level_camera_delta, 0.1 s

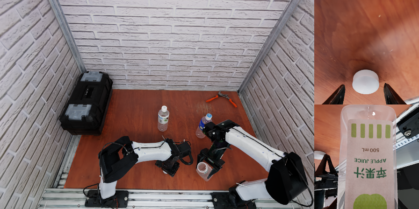R 232 759 224, -40 76 -51, 67 -14 -73, 58. L 68 872 266, -2 100 -1, 83 1 -56, 61. Camera 897, 2 78 63, 100 -2 0

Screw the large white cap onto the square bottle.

R500500500500500500490 L504507502500500499499
